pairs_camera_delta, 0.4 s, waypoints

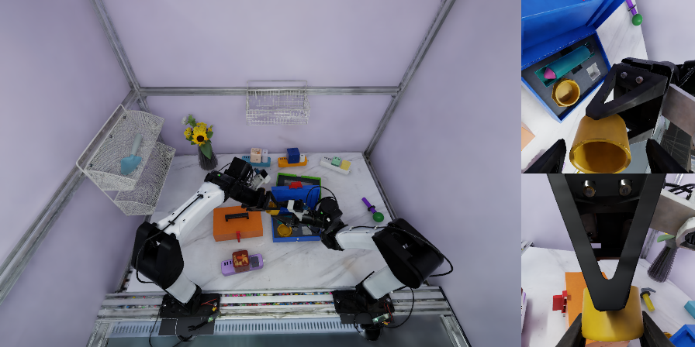R 56 134 779, -97 -19 16, 24 -88 40, 45. L 35 121 762, 77 43 47, 58 -19 -79, 70. Camera 874, 0 -64 -77

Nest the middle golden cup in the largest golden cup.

R: position x=+0 y=+0 z=+0 rotation rx=+0.3 ry=-0.1 rz=-0.3 grip=-15 | L: position x=-1 y=+1 z=+3 rotation rx=-0.2 ry=-0.6 rz=-0.4 grip=+1
